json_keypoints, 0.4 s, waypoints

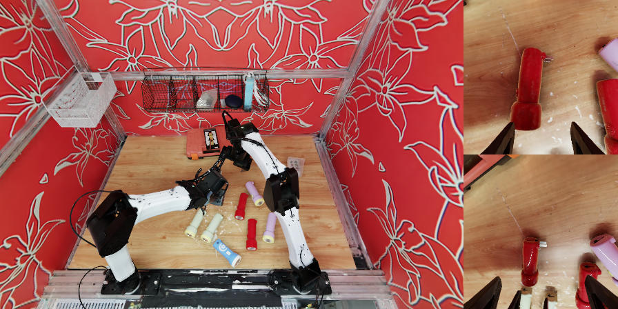R 434 -61 132, 10 22 -97, -30 -93 -24, 91. L 325 13 78, 54 -17 -82, -27 -96 2, 57. Camera -127 -66 882, 64 1 -77, 0 -100 -1
{"right": {"points": [422.4, -86.8, 249.0, 450.7, -9.3, 145.7, 417.9, -111.9, 119.3]}, "left": {"points": [260.1, 33.6, 176.8, 315.0, -24.1, 79.0, 335.8, 50.3, 77.4]}}

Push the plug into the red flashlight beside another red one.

{"right": {"points": [426.0, -79.8, 239.7, 453.8, -4.4, 134.8, 418.3, -106.3, 110.5]}, "left": {"points": [268.0, 48.7, 181.9, 319.7, -11.8, 84.0, 346.1, 61.1, 83.6]}}
